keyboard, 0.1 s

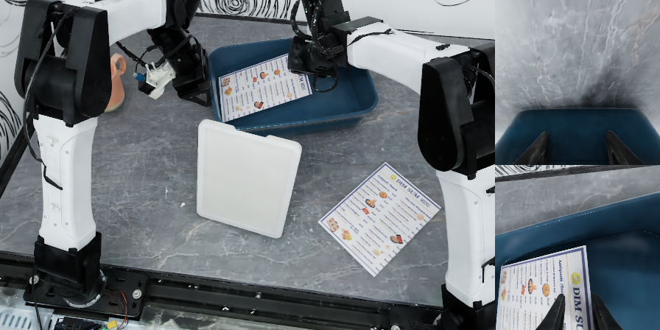R 118 622 647, -19 78 60, 97 24 1, 29. L -93 649 589, 32 95 2, -11 1 99, 55. Camera 708, 0 85 53, 100 0 0

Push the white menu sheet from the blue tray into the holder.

R> a14 r17 i2 q1 j5 x6
